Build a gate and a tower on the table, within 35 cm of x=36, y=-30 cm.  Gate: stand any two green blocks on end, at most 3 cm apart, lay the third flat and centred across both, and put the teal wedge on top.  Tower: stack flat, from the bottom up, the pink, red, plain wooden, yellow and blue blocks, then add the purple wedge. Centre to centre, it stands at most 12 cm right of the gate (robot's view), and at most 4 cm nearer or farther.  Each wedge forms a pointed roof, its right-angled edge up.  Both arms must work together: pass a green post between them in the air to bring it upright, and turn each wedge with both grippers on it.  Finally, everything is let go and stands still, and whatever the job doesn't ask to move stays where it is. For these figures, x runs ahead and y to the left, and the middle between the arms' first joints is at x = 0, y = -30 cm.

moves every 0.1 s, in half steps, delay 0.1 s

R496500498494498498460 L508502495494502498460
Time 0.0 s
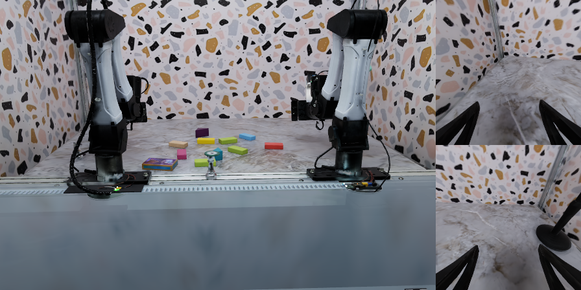C517 R578560565503523597600494498094 L417558549457523587590506543094

R492502497488496495460 L513504491488504495460
R477500490475490490476 L533506479475506492474
R459496487465484485500 L554512470465508487495
R438504479454482481500 L567524461455510485500
R429526465444482478500 L562542449447506488500
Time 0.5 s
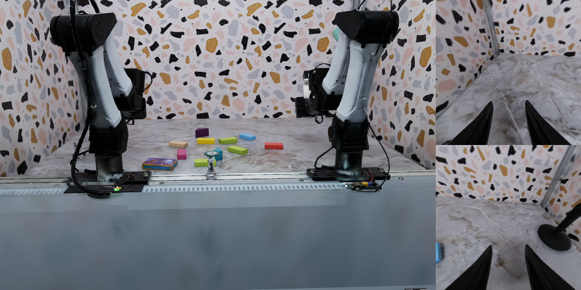C517 R574557564499530595599490504052 L423556546463531588593505537050

R428548451436484475500 L557558437443502490500
R436554445436488473500 L555556434443500492500
R441544442438490473500 L551546432447500492500
R444534444442492474500 L547534434451498492500
R446532446444492474500 L547530434453498492500
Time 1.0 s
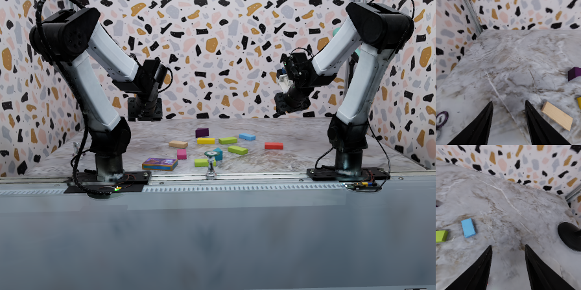C517 R555560557490559580595482525052 L439562538475558578596506526050

R446536444444492472500 L551530434453498492500
R447536440444492472500 L553532434453500492500
R447530440444492472500 L553532434453502492500
R447526442446492472500 L553530436455502491500
R447524440446492472500 L557526435455502489500
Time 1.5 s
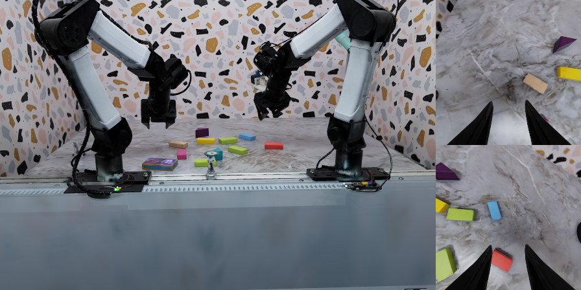C517 R539564550492582557588479542052 L452566529483578561598506520050

R447524436446490474500 L557524437457502489500
R447524434444490474500 L556522440459502489500
R447522434444488474500 L548520446461502491500
R447520432444488474500 L542518451465502493500
R450520430446488474500 L533512459467502494500
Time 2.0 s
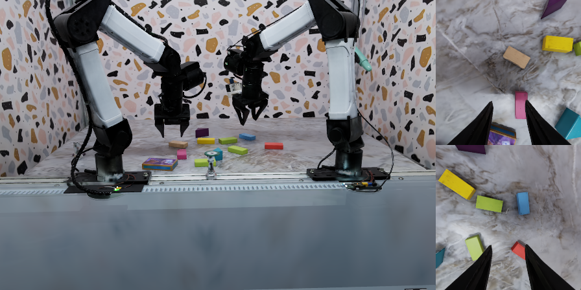C517 R523568542500595531581482556052 L465571520492591541599503514050

R461518433448490474500 L527510466472502496500
R477512442458492477500 L518506475478502498500
R490510445460494477500 L512504477482502497500
R496508448462492479500 L508502479484502499500
R494506454464492479500 L507500483486502499500
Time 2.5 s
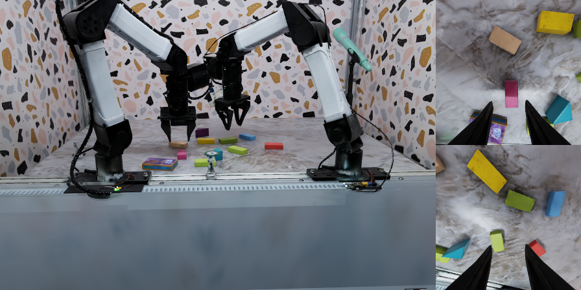C517 R512571536507599509574489566052 L470573516497596529599500512050

R503506460471494482500 L505498488488502501500
R511508461468492480500 L499498490492500503500
R515508463466490481500 L497498492494500504500
R512512467464488479500 L496498494494500504500
R516512467466490481500 L496496494496500504500
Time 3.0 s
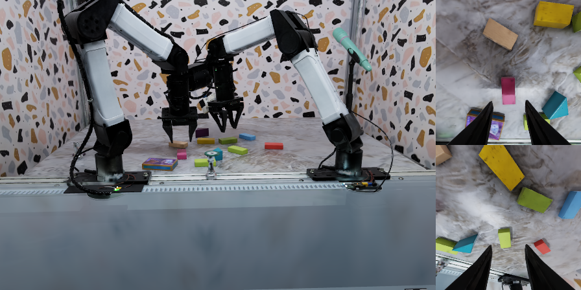C517 R508572533513599496571493570052 L471573514499597525599498511050

R523512466468490480500 L496496496
R528510468469490482500 L496498496
R526504472475492484500
R524502476481496487500
R524498476485498487500
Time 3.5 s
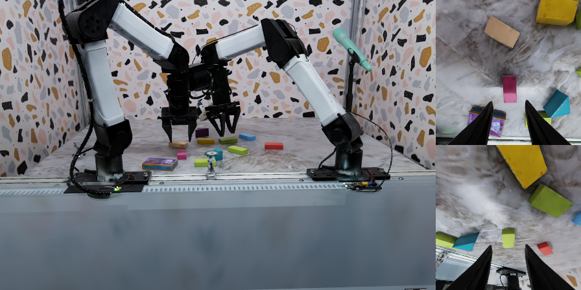C517 R507576531518597486567498575052 L471573514497597523599500511050

R522496478487498489500
R523496480487500489500
R521496480487500489500
R519496485489500491500
R515498489491500493500
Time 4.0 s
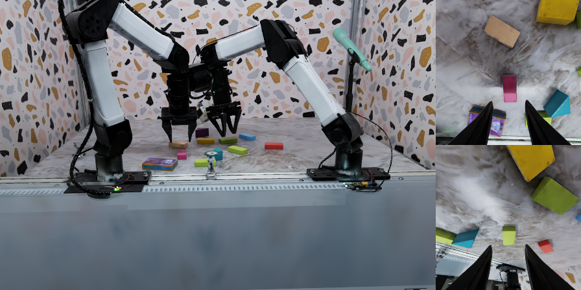C517 R509575529521596483566499575052 L471573514497597523599500511050

R512498493496500494500
R506498496
hold
hold
hold
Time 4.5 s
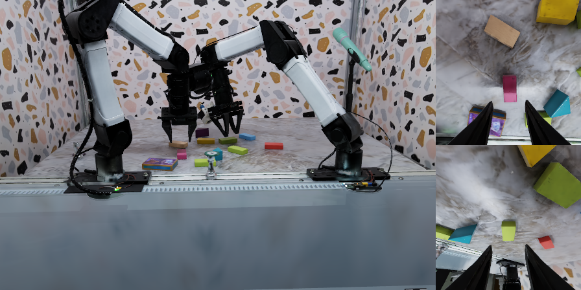C517 R511575528524595480566500575052 L471573514497597523599500511050

hold
R502518500
R504534498
R506534498
R504536498
R498532502504502504500
R500532502504502504500
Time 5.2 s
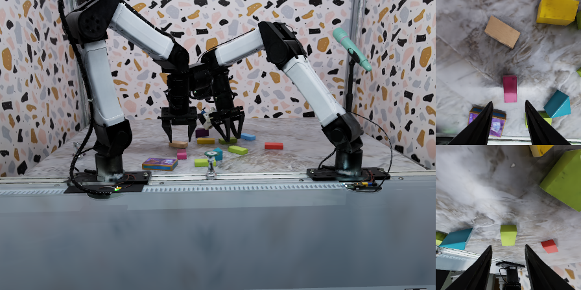C517 R512580527525594479566499575052 L471573514497597524599500511050

R498524502504502504500
R498520502504502504500
R498520502
R500522500
R500520500
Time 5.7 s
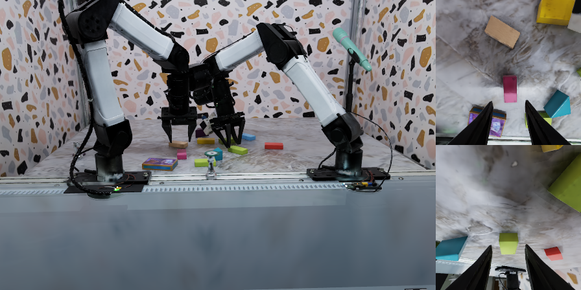C517 R512584527525595479566499575052 L471573514497597524599500511050

R500518500
R500516500
R500512500
R498508500
R498506500
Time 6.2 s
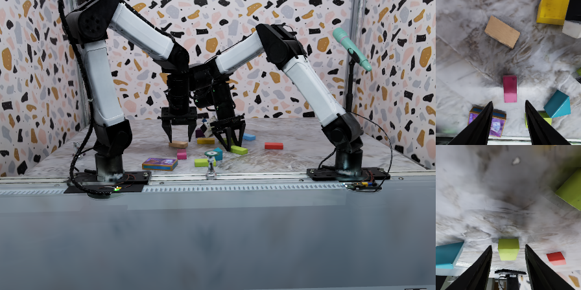C517 R513586526524595479566499575052 L471573514497597524599500511050

R500504500
R502504500
R502504500
hold
hold
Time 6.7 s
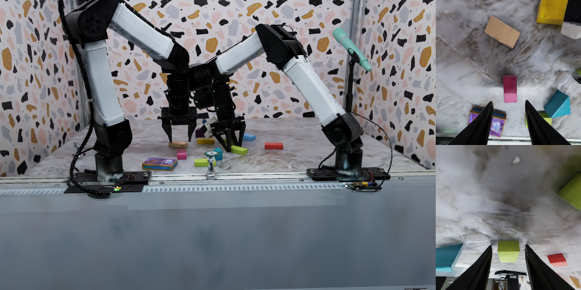C517 R513587526524595479566499575052 L471573514497597524599500511050

R498496502
R498496502
R498494500
R500494500
R500494500
R500494500500500500460
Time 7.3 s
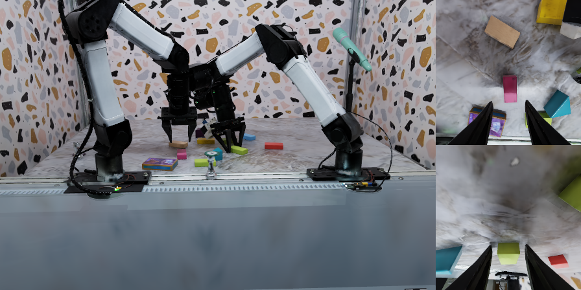C517 R513588526524595480567499574052 L471573514497597524599500511050

R498494500500500502460
R500494502500500502467
R500494500500500502472
R498494500500500502472
R498494500500498502472
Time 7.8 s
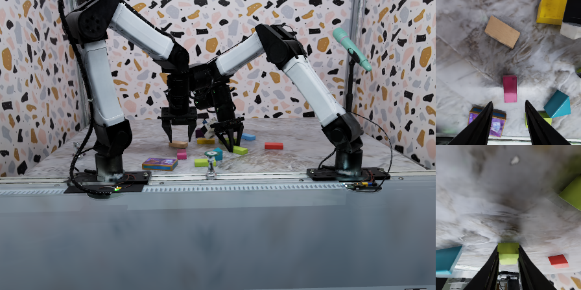C517 R513588526524595480567499574028 L471573514497597524599500511050

R498484500
R500474500
R500450500500496506490
R498428500501492512490
R498432500504486524490
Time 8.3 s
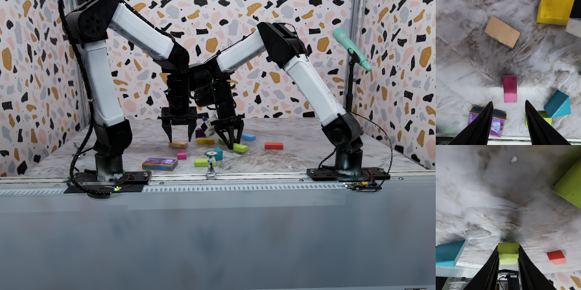C517 R513584526523595480567500575028 L471573514497597524599500511050

R498448500505478534490
R502470494503474540490
R496486494503470544490
R486488497506468548490
R480482502508468552490
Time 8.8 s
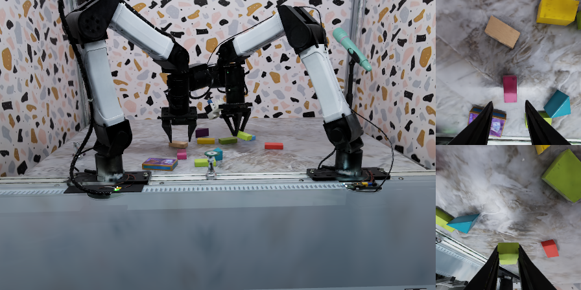C517 R515574524505599484557510581028 L471573514497597524599500511050

R476478502510468555490
R476476500510468555490
R476478498510466555490
R474480498510466555490
R476482496508466556490
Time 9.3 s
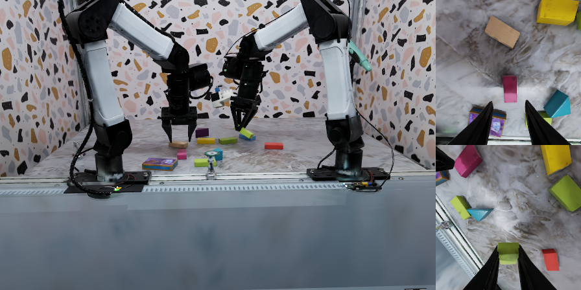C517 R516569521479597486539521590028 L471573514497597524599500511050

R476482496510466555490
R475482494510464557490
R475482494510464557490
R475484494511464559490
R475486492513464559490
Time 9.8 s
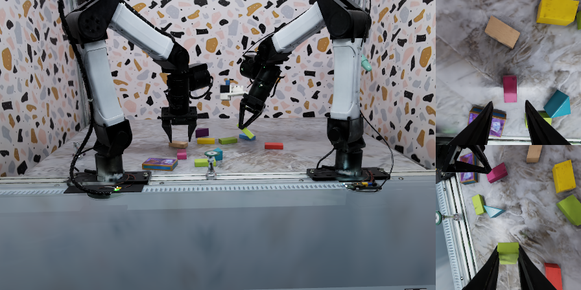C517 R517567518454587483517527595028 L471573514497597524599500511050

R477488490513464559490
R477488490513464561490
R477488492513464561490
R479490492513464561490
R479490492515464561490
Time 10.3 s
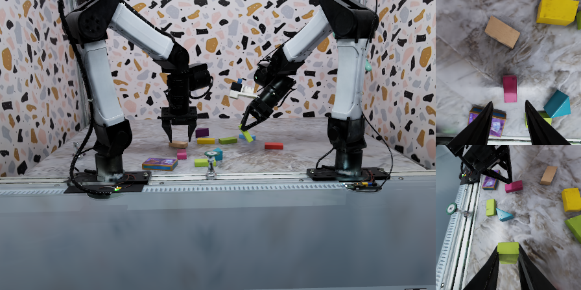C517 R517567515434571476493525597028 L471573514497597524599500511050

R481494491513466561490
R483504491511466559490
R487510491509466560490
R487512493506470554490
R489512493506476546490
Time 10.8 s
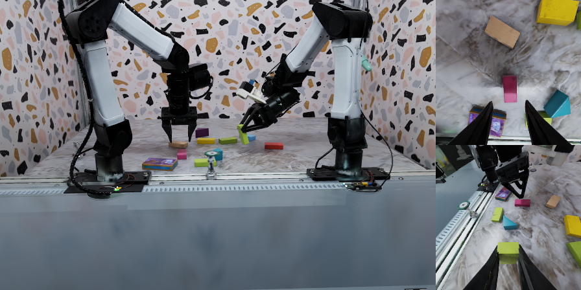C517 R516567514420550467470513594028 L471573514497597524599500511050

R490512495505480540490
R490508497505484534490
R492512501502486530490
R492510503500488526490
R492506503500492520490
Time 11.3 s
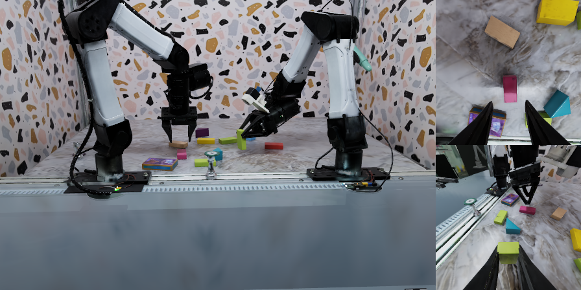C517 R515570513416537460458503591028 L471573514497597524599500511050

R494502500497496514490
R496498500495498510490
R496500500493500509490
R496502500492500507490
R496502500492500505490
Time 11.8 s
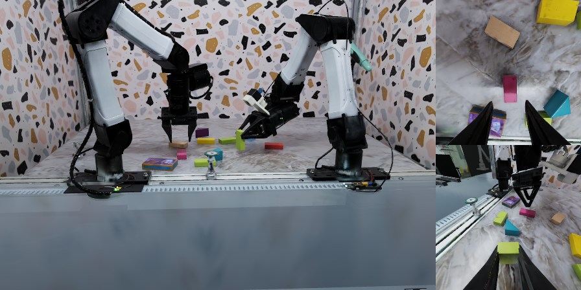C517 R515570513415533458455499589028 L471573514497597524599500511050

R498504500492500505490
hold
hold
hold
hold
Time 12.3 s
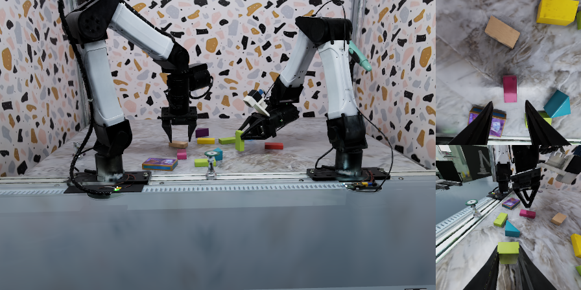C517 R514571513415530457455501590028 L471573514497597524599500511050

hold
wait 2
R500510502 L502518502
R500518504502502498490 L504532502
R502518504 L504534502
R500518504 L500544500
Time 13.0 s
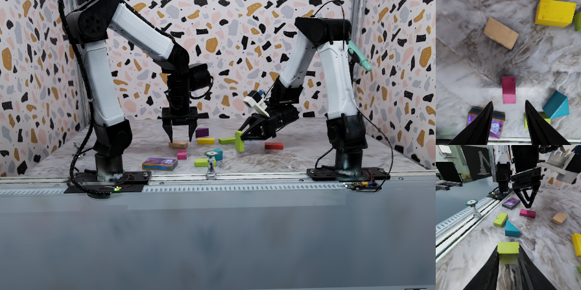C517 R514571513415530457455501590028 L471574514498597524599499511050

R502520500 L500544502
R502524498 L498544502
R504520496 L498536502
R504518496 L498532502
R504516496 L498530502
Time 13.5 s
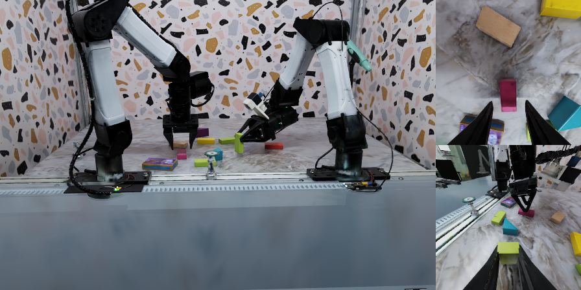C517 R514573514414530458456499590028 L472579514498597524599500511050

R504516496 L496534500
R504514494 L494534500
R504512494 L494530500
R504512494 L494528500
R504510494 L494524498
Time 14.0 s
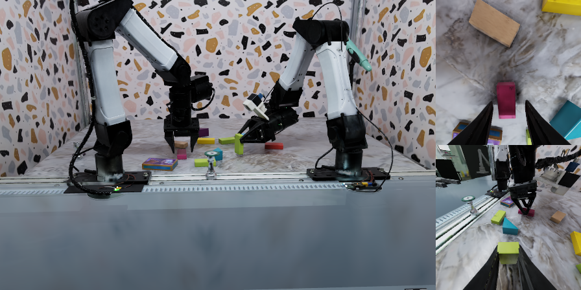C517 R514574514414530458456499590028 L472582515498597525599499511050

R504510496 L494522496
R502506498 L492518497
R500504500 L492518497
R502504500 L492518495
R502504500 L492518495
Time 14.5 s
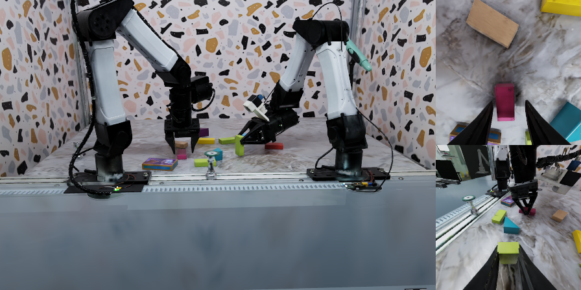C517 R514574513414530458456500590028 L473583515499597525599498511050

L492516497
L494508498
L498504502
hold
hold
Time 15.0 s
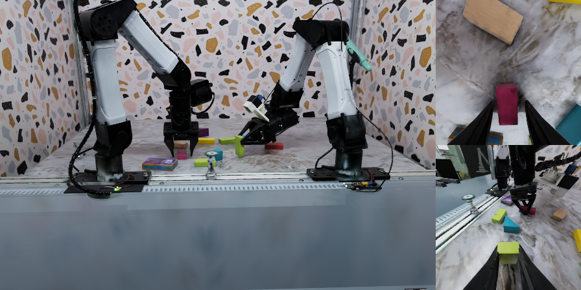C517 R514575514414531458456500590029 L472585515497597524599500511050

hold
hold
hold
R500500500498500500523 L498500498498500500460
R500500500498500500523 L498500498498500500460
R500500500500500500520 L500500498500500500468
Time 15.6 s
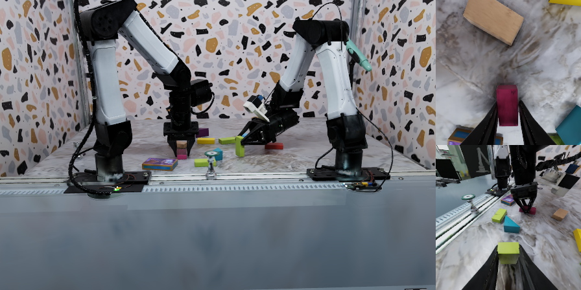C517 R515575513415531458456501590040 L472585515497597524599500511030

L500500498498500500473
L500500498498500500473
L500500498500500500473
R500486502 L500488498
R502474504 L500476498
R511450509500504498500 L504450498500506498490
R519428517502508496500 L510422501500512498490
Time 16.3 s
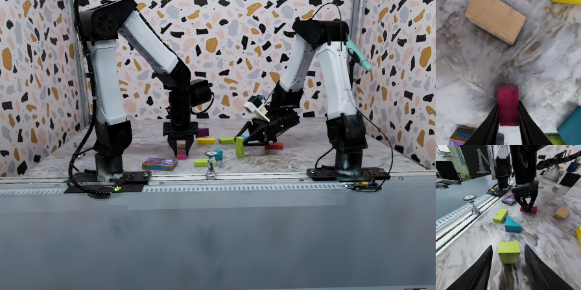C517 R515575513415531458456503590050 L471584514496597523599501511028

R538428525501518490500 L531414506504526496490
R554440530499526482500 L542422505502540496490
R567464531492530477500 L554440498500548500490
R572480529488530475500 L566446495498552502490
R574490526486530473500 L580448498500552500490
